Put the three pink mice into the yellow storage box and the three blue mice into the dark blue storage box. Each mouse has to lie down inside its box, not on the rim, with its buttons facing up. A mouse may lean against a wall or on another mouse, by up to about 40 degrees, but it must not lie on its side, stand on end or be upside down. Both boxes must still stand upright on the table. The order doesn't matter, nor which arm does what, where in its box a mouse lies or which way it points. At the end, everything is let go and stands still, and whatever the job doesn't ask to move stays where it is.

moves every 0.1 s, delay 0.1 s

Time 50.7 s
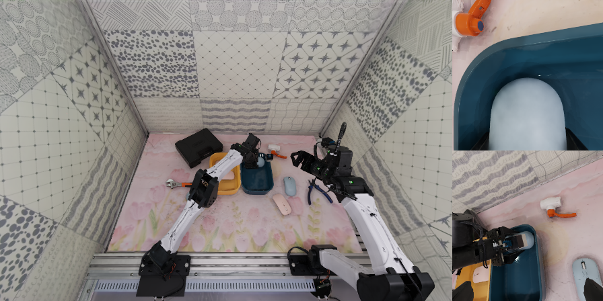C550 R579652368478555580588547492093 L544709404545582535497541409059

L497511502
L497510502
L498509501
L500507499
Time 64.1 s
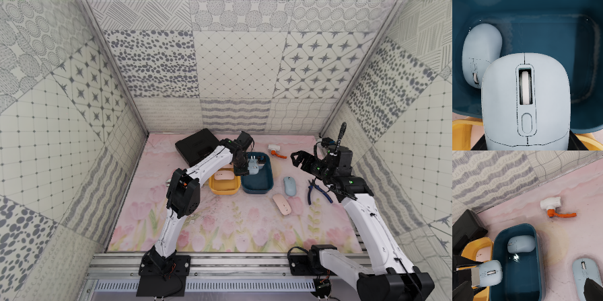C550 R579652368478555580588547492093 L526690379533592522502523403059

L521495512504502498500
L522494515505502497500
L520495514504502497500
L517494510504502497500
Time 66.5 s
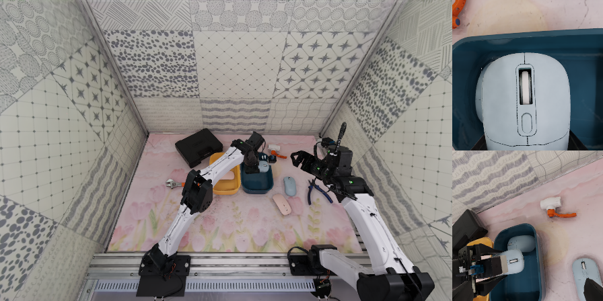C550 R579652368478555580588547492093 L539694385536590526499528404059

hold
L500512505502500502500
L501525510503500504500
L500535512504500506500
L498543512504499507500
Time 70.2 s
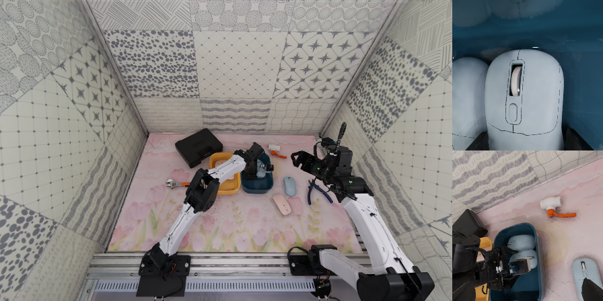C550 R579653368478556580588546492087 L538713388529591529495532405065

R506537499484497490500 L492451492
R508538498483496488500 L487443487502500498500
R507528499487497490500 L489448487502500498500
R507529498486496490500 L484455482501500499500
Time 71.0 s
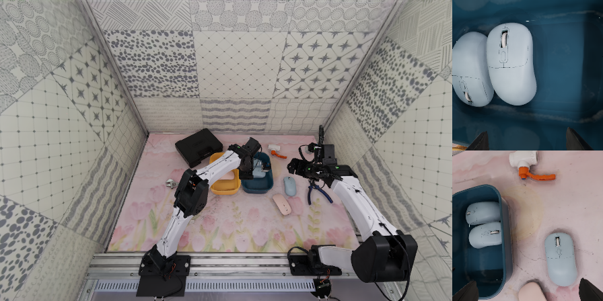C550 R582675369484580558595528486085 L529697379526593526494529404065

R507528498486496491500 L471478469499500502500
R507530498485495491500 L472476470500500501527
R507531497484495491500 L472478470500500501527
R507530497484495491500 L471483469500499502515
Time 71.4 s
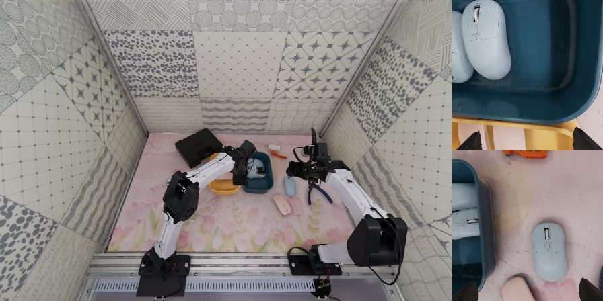C550 R584684369489588545597519487085 L521694369523595523493525403084

R507531496484495491500 L470487468499499502500
R506532495484494491500 L469488467499499503500
R505531495484494491500 L469489468499499503500
R505533496484494492500 L469489467499499503500
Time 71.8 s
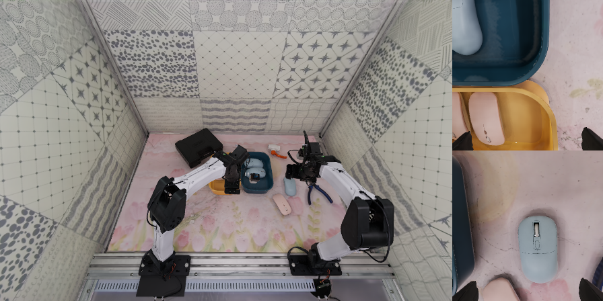C550 R586694369494595532599510488085 L511692359520596520492521403092

R505534496485495492500 L468490466499499503500
R505535496486495493500 L468491466499499503500
R503523495489496495500 L467492466498499503500
R502511496493497496500 L467492466498499503500
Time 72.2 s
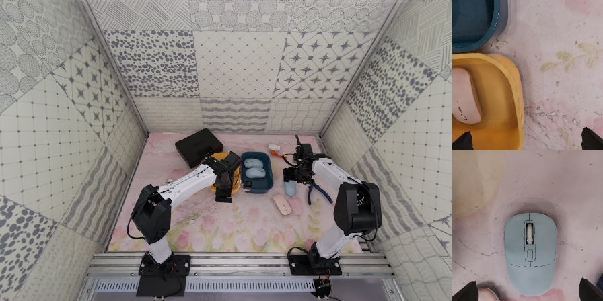C550 R587705369498598519600503491085 L502690348517597517491519402092

R501502496496498497500 L467494466498499504500
R501500495497498498500 L466494465498499504500
R501501494496499498500 L466495465497499504500
R501501494496499498500 L467496466497499504500
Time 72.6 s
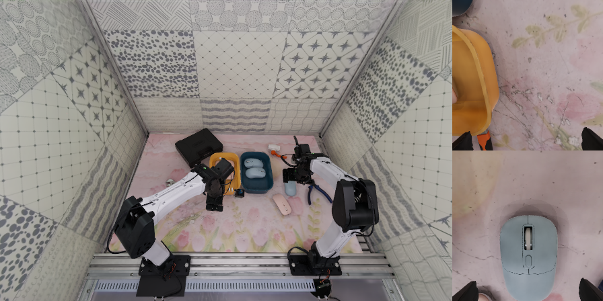C550 R587706370499599517600502493085 L492689338514598515491516402092

R501501495497499499500 L475497475498499504500
R500502496 L478498478498499504500
R500503496 L481499481498499503500
R500503498 L481499481498499503500
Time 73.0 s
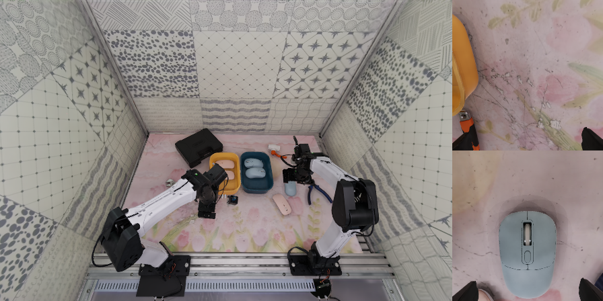C550 R587705369500599515600501494085 L485688331512599513490514401092

R500502499 L482498483
L485498485
L487499487
L488499488499499502500
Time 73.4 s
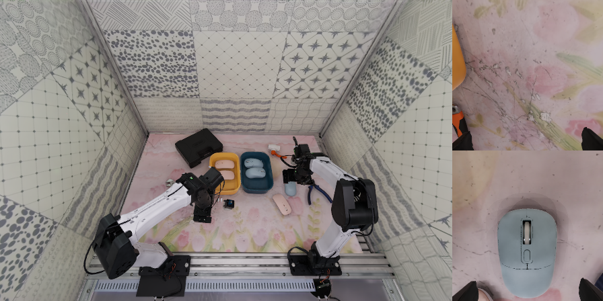C550 R587706368500599514600500494085 L482687327511599511490513401092

L488499489
L488499489
L489500489499499502500
L491500491
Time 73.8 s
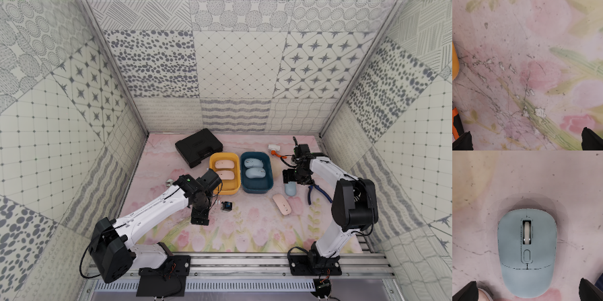C550 R587706368500599514600500494085 L480687324510599511490512401092

L493500494
L494500495
L495500496
L495500496
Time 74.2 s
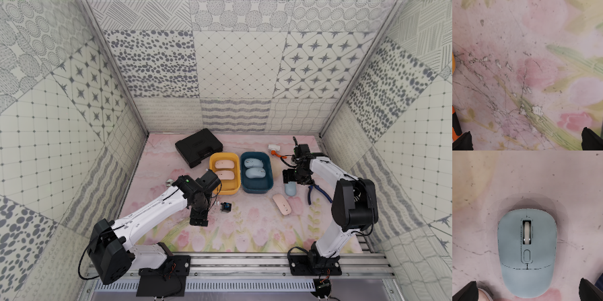C550 R587706368500599514600500494085 L479687324509599510490511401092

L495500496
L495499496
L497499498
hold
hold
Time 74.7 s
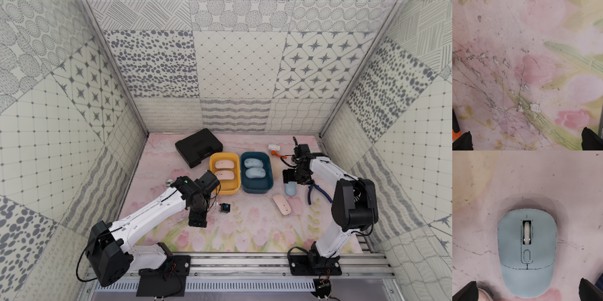C550 R587706369500599514600501494085 L478687323509599510491511401092

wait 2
R500509501
R500516502
R499521502
R499517502
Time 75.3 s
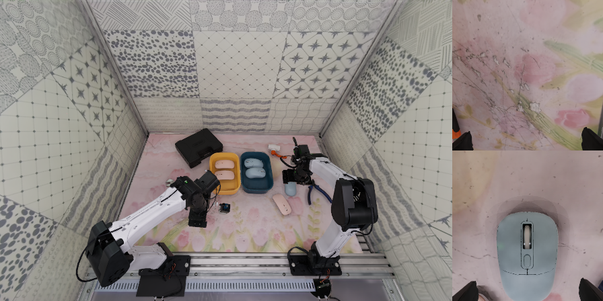C550 R587708369500599515600501494085 L477687323508599510491511401092

R499513503
R500510504
R500512503
R500513501
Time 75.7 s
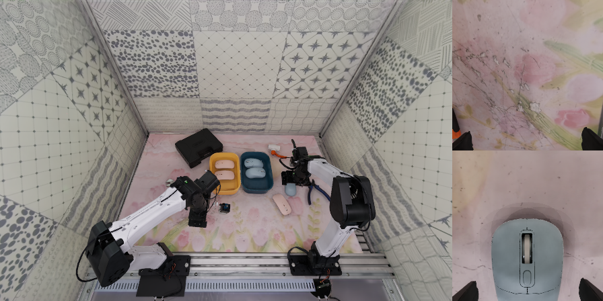C550 R587712370500599515600501494085 L477687323508599510491511401092

R499513501
R499512501
R500511501
R500508500499500500493
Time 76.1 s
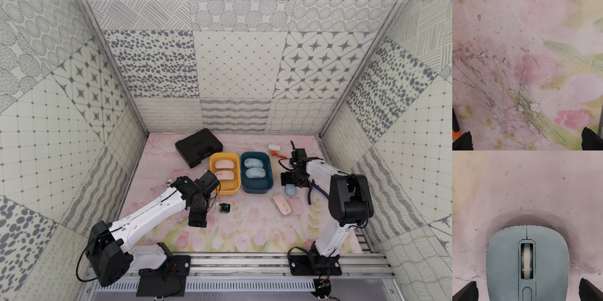C550 R587715370500599515600501494085 L477687323508599510491511401092

R500505500499500500493
R499503500
R500502500
R500502500
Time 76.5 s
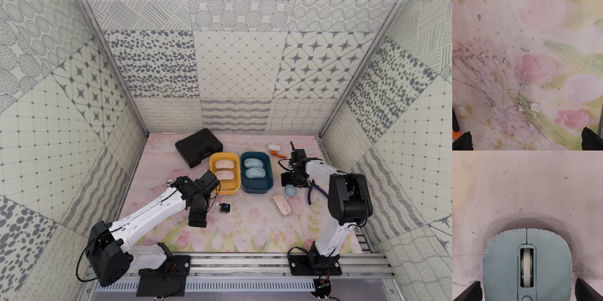C550 R587716370500599514600500494078 L477687323508599510491511401092

hold
R500502500500500500476
R500501500500500500476
R500500500500500500487
hold
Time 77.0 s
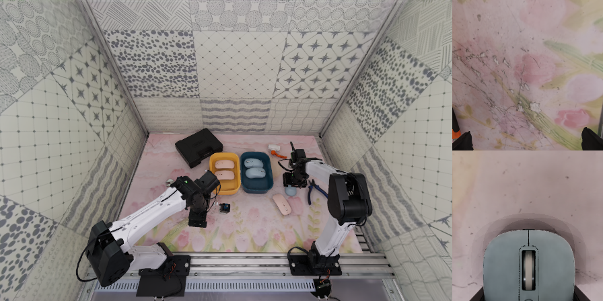C550 R587717370500599514600500494059 L477687323508599510491511401092

hold
hold
R500500500500500500506
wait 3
R498483500500497500500
R495465500499494500500
R492457501498486499500
R489454503499480500500
R486458498498475500500
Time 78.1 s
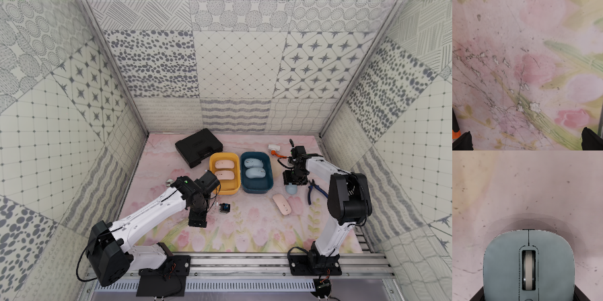C550 R586711371500599512600500501059 L477687323508599510491511401092

R484462494496473500500
R480464493496472501500
R478467494496471502500
R476472493495471502500
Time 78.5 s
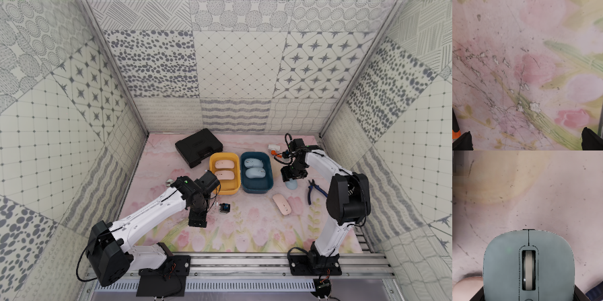C550 R583703372499600509598499522059 L477687323508599510491511401092

R475476493495471502500
R473482492494471502500
R472485492493471503500
R472487492494472503500
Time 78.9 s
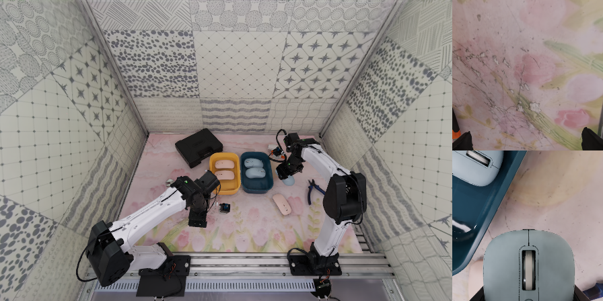C550 R576696373496600507587500548059 L477687323508599510491511401092

R471487493495472504500
R470488492495472504500
R470489493495472505500
R470490493495472505500
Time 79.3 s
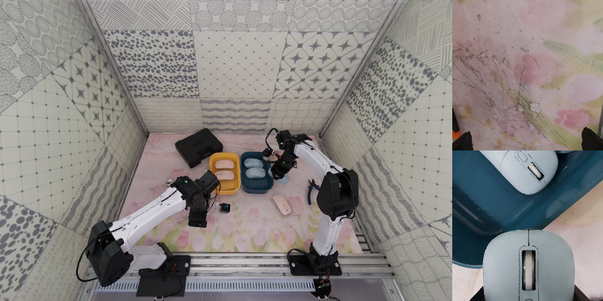C550 R567693373494600502571503571059 L477687323508599510491511401092

R470491492495472505500
R470492492495472506500
R469492492495471506500
R469494492495472507500
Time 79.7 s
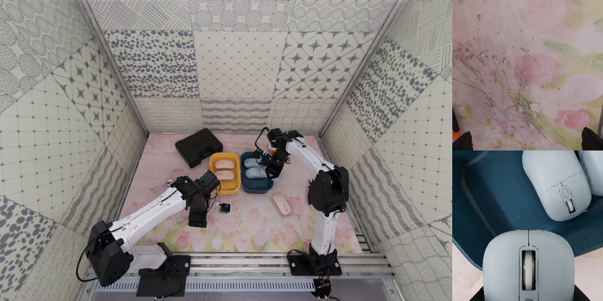C550 R557692373490599496546508589059 L477687323508599510491511401092

R471495491496473507500
R479495490496480506500
R482497490496482505500
R484498492496484505500
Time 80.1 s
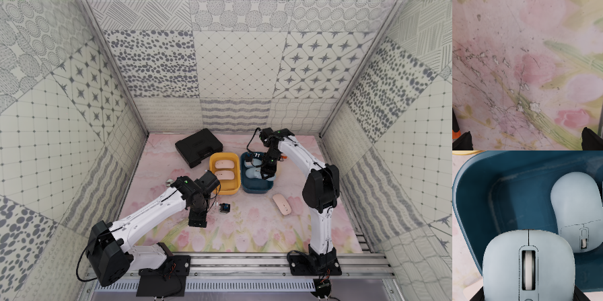C550 R549692373488599492522511597059 L477687323508599510491511401092

R484499493497485505500
R486499492497488505500
R489499492497492504500
R491500494497495503500
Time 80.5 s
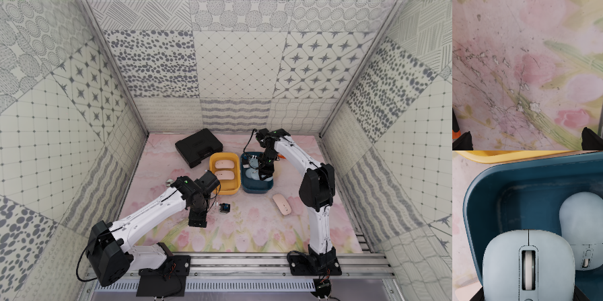C550 R546694373487599489509512599059 L477687323508599510491511401092

R492502494497496503500
R491504495497497503500
R492502495498498503500
R493501495498498503500
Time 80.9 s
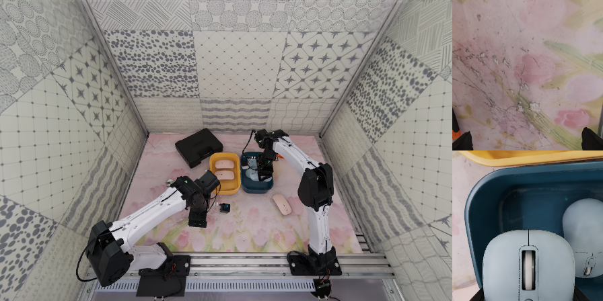C550 R544695373487598488506512599059 L477687323508599510491511401092

R494500494498499503500
R495500493497499502500
R496500493497499502500
R496499493497499502500
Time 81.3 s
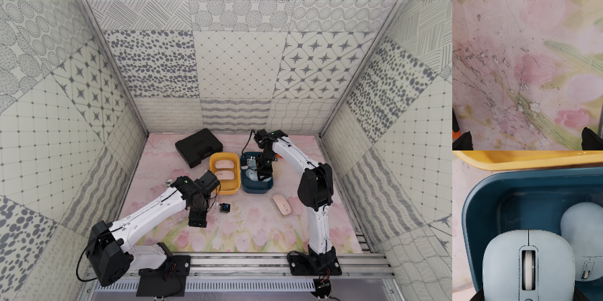C550 R544695373486598489505512599059 L477687323508599510491511401092

R497499494497500502500
R498499494
R500499495
R501500496
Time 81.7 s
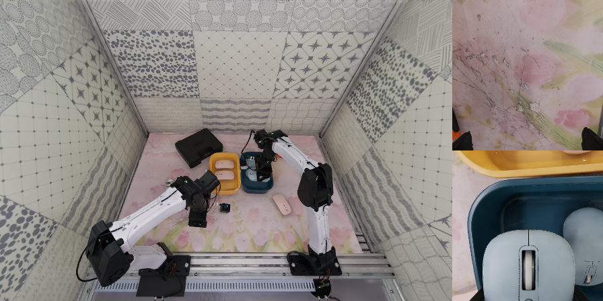C550 R543695372484598488504513599059 L477687323508599510491511401092

R501500498
hold
hold
hold
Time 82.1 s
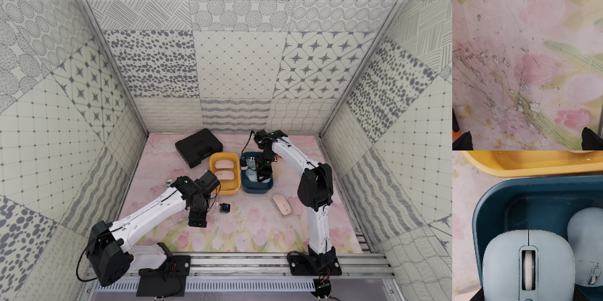C550 R543695371484598486504515599059 L477687323508599510491511401092

hold
R498513500502500500500
R496526499504499500500
R495533501506499500500
R492524508511500501500
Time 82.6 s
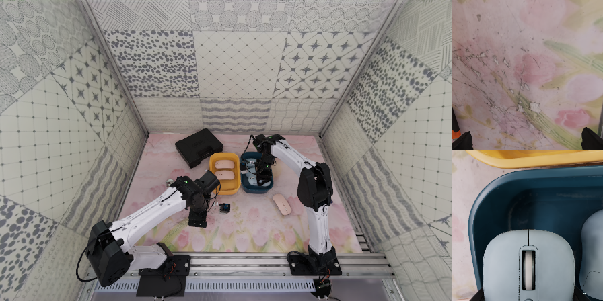C550 R543703368486597482504519598059 L477687323508599510491511401092

R492513516514500502500
R494502518514501502500
R496497518512501502500
R497495516511502502500
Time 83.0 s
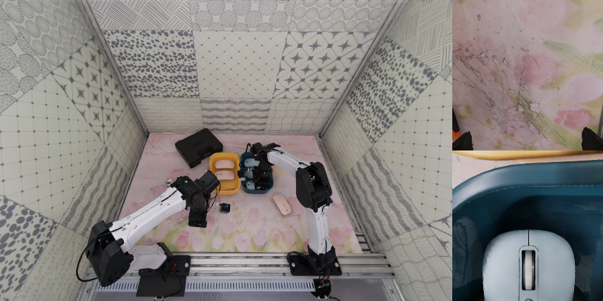C550 R542712367486598484502517599059 L477687323508599510491511401092

R498496514509502502500
R499497512508502501500
R499496512508501501500
R499497511508501501500
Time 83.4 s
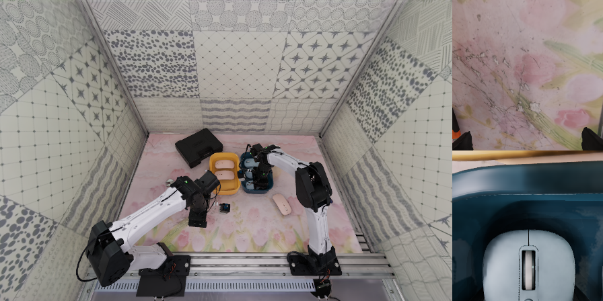C550 R541715368485598487502514599059 L477687323508599510491511401092

R499499510507501500500
R499500510507501500500
R500500510506501500500
R500500510506501500500
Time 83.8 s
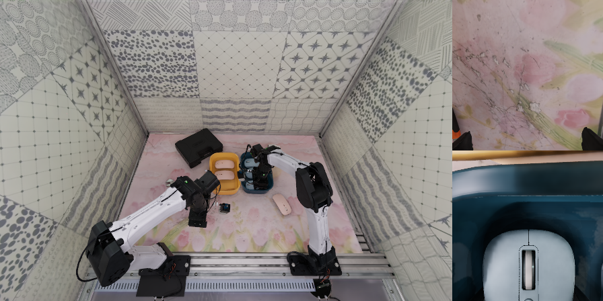C550 R541715368485598488502513599059 L477687323508599510491511401092

R500500510506501500500
R500499509505501500500
R500499509505501500500
R500500509505501500500
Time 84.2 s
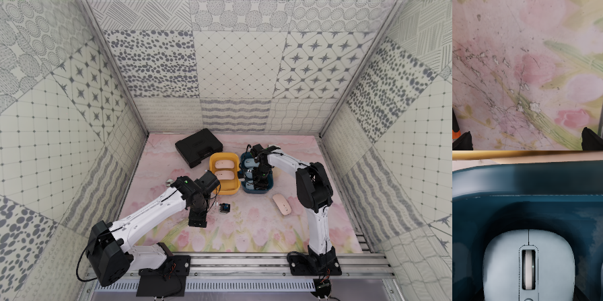C550 R541715368485598488502512599059 L477687323508599510491511401092

R500499508505501499500
R500499508504501499500
R500499507503501499500
R501499503
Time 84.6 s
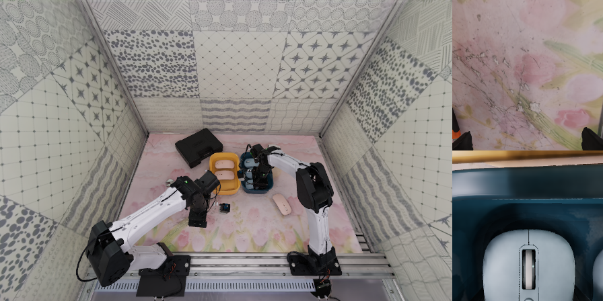C550 R541715370484598492502508600059 L477687323508599510491511401092

R501499499
R501498497
R501498497
R501499497
R500499497
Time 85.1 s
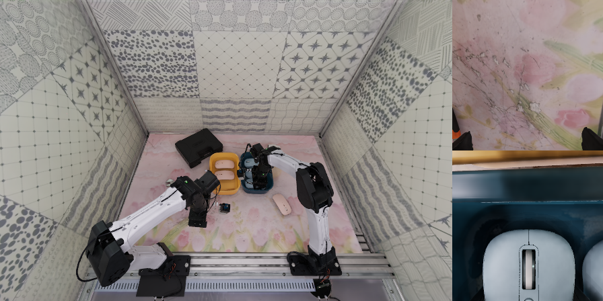C550 R541715371485599494503506600059 L477687323508599510491511401092

R500498498
R500499498
R500499498
hold
hold
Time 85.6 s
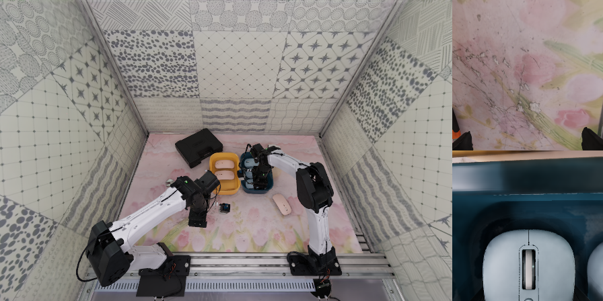C550 R541715370486599493503508600059 L477687323508599510491511401092

R498499501
R498499501
R498499502
R498499502
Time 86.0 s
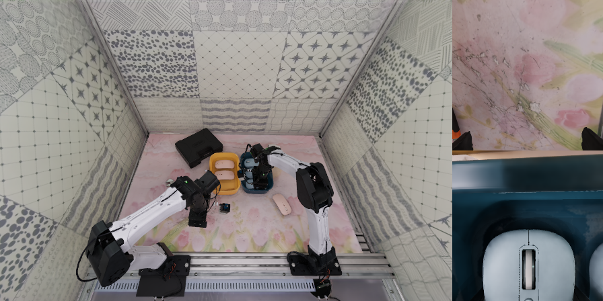C550 R541715370486599492503508600059 L477687323508599510491511401092

R498500502
R499500501
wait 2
R499500501501500501514
R499500501501500501507
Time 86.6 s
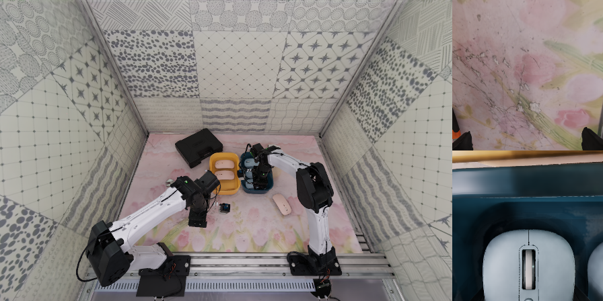C550 R541715370485599492503508600059 L477687323508599510491511401092

hold
hold
hold
R501501499
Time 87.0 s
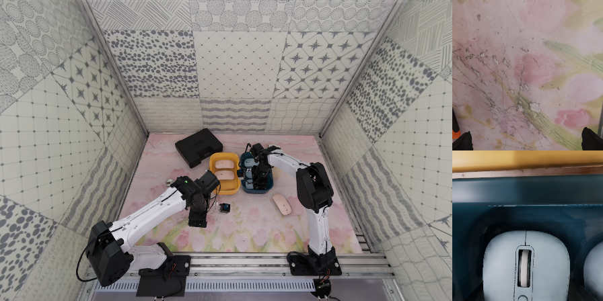C550 R540715371484599493503507600066 L477687323508599510491511401092

R502501498
R504479496
R506456494
R510445491500503499500
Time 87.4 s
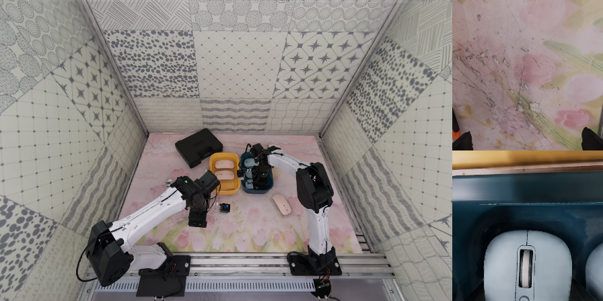C550 R541715371484599493503508600066 L477687323508599510491511401092

R513440490502507499500
R519454484501514498500
R524470481499521496500
R529486479498526495500
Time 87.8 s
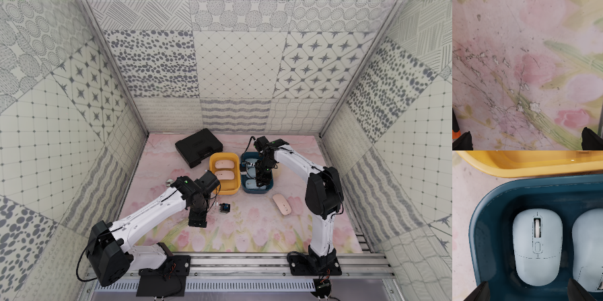C550 R543698368483598497510505599066 L477687323508599510491511401092

R531494478498528494500
R531499481499530494518
R529500486502530495518
R528503489504531496511
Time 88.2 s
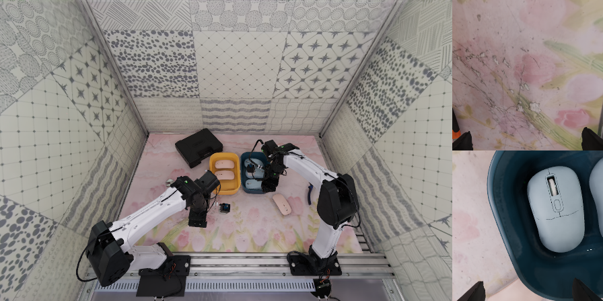C550 R550696360485599496532508595074 L477687323508599510491511401092

R528505489505531496500
R527506491506531496500
R526506492506531497500
R526507493506531497500
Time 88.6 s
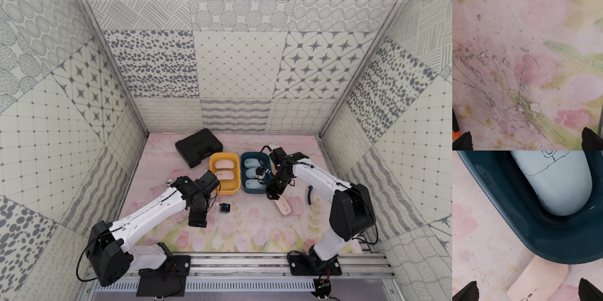C550 R559699351488599501560506579084 L477687323508599510491511401092

R526507494506530498500
R519505499506522498500
R517504501506520498500
R515505502506519498500
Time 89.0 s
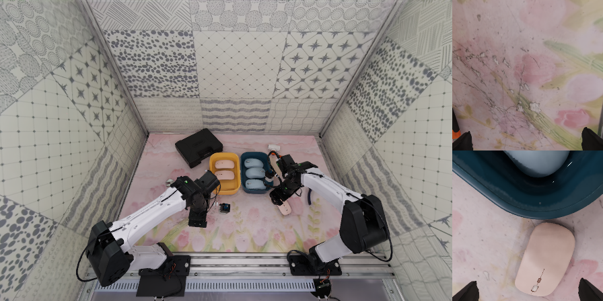C550 R565701346490599505579505562084 L477687323508599510491511401092

R516506499505518498500
R514504501505515498500
R512503503505512498500
R511503505505510498500
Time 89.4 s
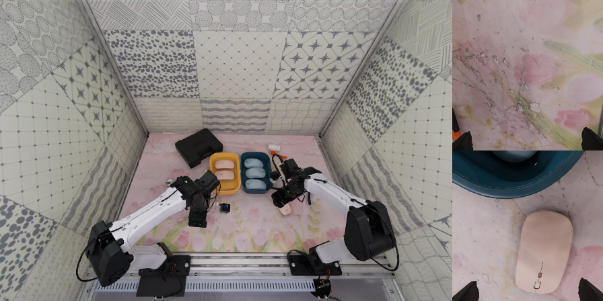C550 R568703343491599508587504549084 L477687323508599510491511401092

R511504504504509498500
R511504504504509498500
R511504503504508498500
R510504504504507498500
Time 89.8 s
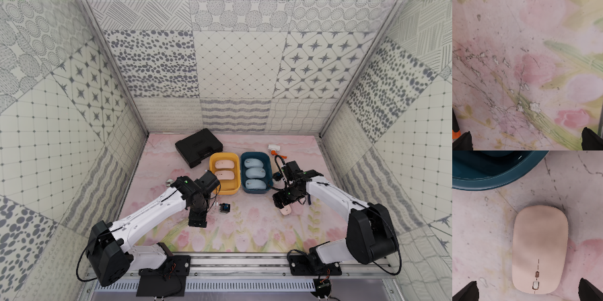C550 R570705342491599509590504543084 L477687323508599510491511401092

R508502505504505497500
R506500507504504497500
R506499507503503497500
R505498506503502497500
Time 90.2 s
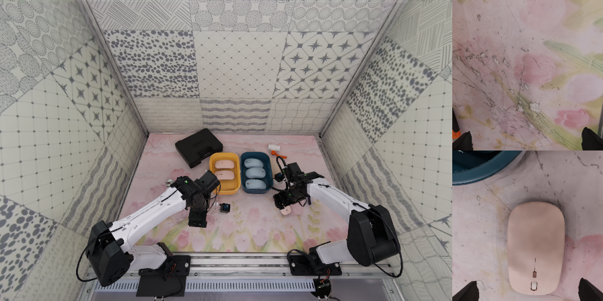C550 R571706342492599510592504539084 L477687323508599510491511401092

R505498505503502497500
R505498505503501497500
R504499505503501498500
R503499504
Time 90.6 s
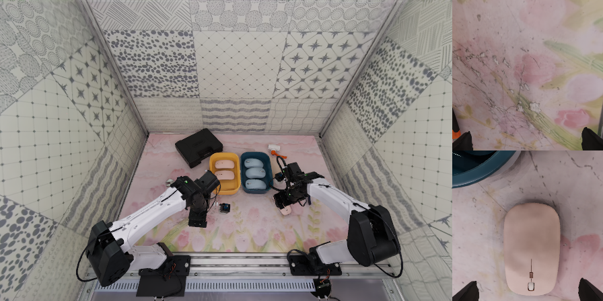C550 R571706343493599512593502538084 L477687323508599510491511401092

R502500502
hold
hold
hold
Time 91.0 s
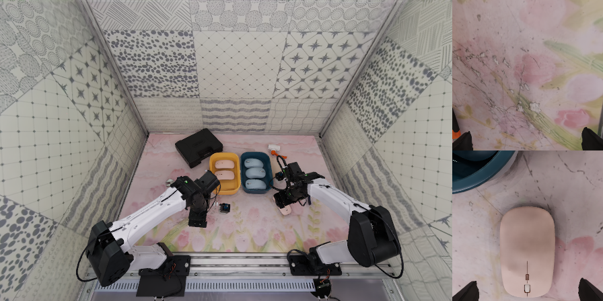C550 R572706344494599514593500538084 L477687323508599510491511401092

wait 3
R499509501
R498515503
R497520504
R497516505
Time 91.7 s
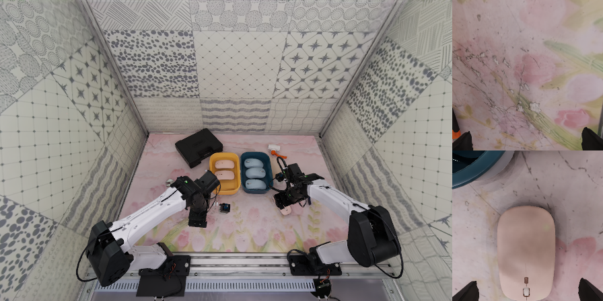C550 R572708344494599514593500537084 L477687323508599510491511401092

R497516505
R497514504
R497515503
R497515502
